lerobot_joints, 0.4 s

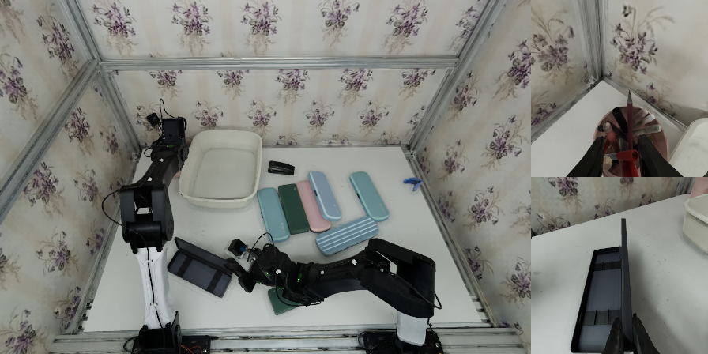R joints 65 110 50 37 2 4, 200 157 87, 39 84 -37, 90 -44 -4, 8. L joints 1 130 109 -13 -28 -23, 615 407 159, 71 50 -49, 61 -79 7, 29. Camera -147 67 878, 64 -2 -77, -2 -100 1
{"right_j1.pos": 65.1, "right_j2.pos": 110.3, "right_j3.pos": 49.6, "right_j4.pos": 37.3, "right_j5.pos": 1.5, "right_j6.pos": 4.3, "right_grip.pos": 9, "left_j1.pos": 1.4, "left_j2.pos": 130.2, "left_j3.pos": 108.6, "left_j4.pos": -13.0, "left_j5.pos": -27.9, "left_j6.pos": -22.7, "left_grip.pos": 33}

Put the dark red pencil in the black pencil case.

{"right_j1.pos": 65.1, "right_j2.pos": 110.3, "right_j3.pos": 49.6, "right_j4.pos": 37.0, "right_j5.pos": 1.1, "right_j6.pos": 4.3, "right_grip.pos": 0, "left_j1.pos": 1.9, "left_j2.pos": 131.9, "left_j3.pos": 109.9, "left_j4.pos": -6.9, "left_j5.pos": -26.7, "left_j6.pos": -22.0, "left_grip.pos": 32}
